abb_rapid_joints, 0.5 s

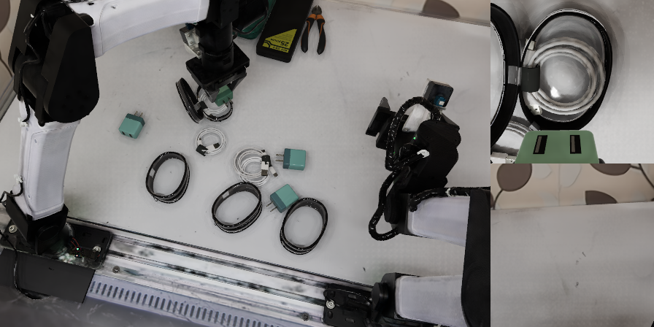R joints 3 84 14 54 7 3, 362 -296 107, 96 -5 -26, -6 -100 -3, 93. L joints -34 125 108 -75 1 -82, 346 70 79, -2 2 -100, 74 -67 -2, 38. Camera -85 -81 698, 42 10 -90, 22 -98 0
T_ROB_R: MoveAbsJ [3.3,84.0,14.0,53.9,6.6,3.0], vmax, fine, tool0;
T_ROB_R: g_MoveTo 93.4;
T_ROB_L: MoveAbsJ [-34.3,125.2,108.0,-75.1,0.6,-81.7], vmax, fine, tool0;
T_ROB_L: g_MoveTo 37.6;

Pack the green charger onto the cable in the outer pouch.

T_ROB_L: MoveAbsJ [-32.2,124.7,111.2,-78.1,1.0,-77.9], vmax, fine, tool0;
T_ROB_L: g_MoveTo 27.1;
